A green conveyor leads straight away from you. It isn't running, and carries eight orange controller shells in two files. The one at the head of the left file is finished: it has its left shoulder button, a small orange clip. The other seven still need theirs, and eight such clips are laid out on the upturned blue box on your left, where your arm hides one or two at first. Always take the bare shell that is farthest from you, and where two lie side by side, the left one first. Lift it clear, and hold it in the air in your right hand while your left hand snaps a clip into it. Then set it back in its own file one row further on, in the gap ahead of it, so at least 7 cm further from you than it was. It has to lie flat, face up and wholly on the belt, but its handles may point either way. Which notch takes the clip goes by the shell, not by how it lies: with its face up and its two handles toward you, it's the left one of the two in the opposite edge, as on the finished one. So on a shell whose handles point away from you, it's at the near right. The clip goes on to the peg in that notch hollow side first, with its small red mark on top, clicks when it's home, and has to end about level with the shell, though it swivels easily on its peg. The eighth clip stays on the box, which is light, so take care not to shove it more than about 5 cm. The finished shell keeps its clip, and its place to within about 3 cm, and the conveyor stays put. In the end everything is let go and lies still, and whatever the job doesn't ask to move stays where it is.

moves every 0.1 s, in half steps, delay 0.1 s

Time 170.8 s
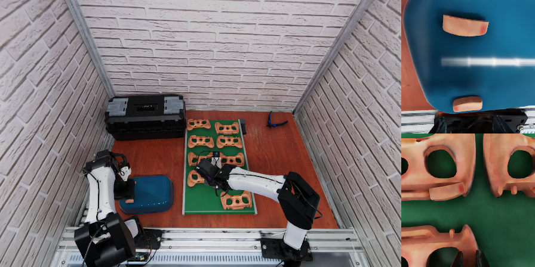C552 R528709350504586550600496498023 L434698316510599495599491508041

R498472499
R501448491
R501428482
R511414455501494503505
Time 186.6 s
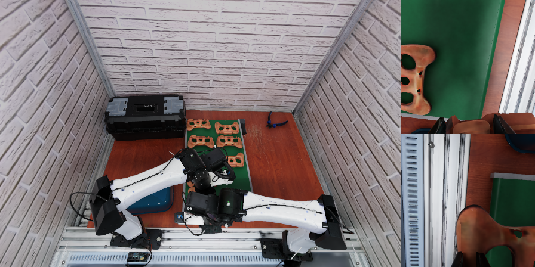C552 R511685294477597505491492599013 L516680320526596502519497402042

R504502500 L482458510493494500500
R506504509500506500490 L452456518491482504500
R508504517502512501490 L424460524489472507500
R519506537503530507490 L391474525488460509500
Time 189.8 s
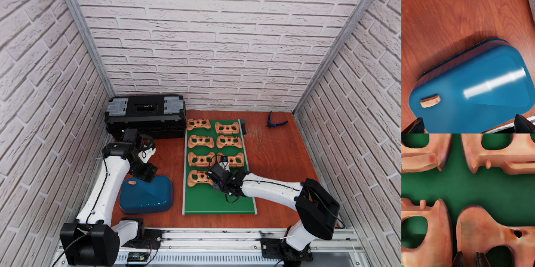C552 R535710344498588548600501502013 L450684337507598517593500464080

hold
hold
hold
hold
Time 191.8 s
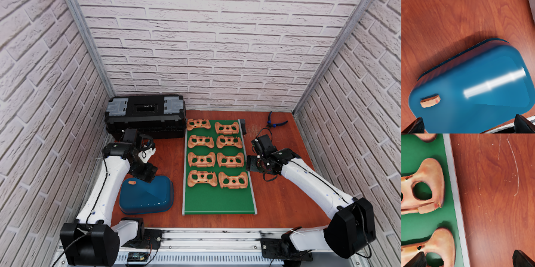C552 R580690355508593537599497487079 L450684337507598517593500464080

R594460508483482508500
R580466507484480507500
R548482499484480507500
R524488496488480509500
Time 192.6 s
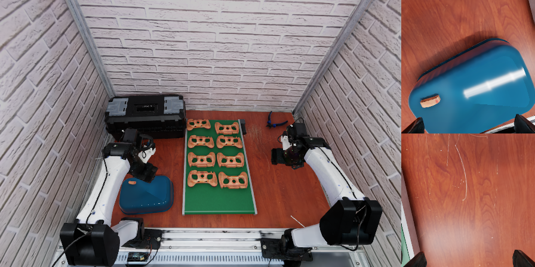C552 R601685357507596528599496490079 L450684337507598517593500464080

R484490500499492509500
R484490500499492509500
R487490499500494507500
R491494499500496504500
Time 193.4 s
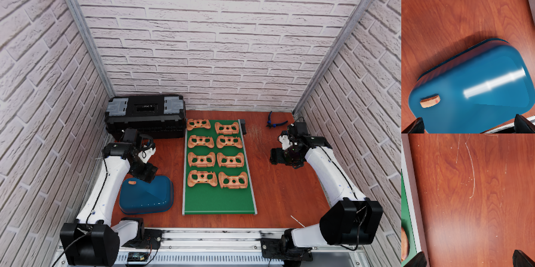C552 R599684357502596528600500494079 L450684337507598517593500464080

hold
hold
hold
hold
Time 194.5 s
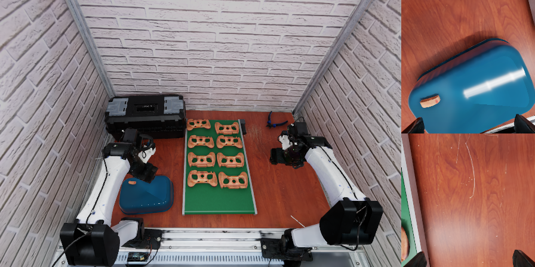C552 R599683357502596528600500494079 L450684337507598517593500464080

done
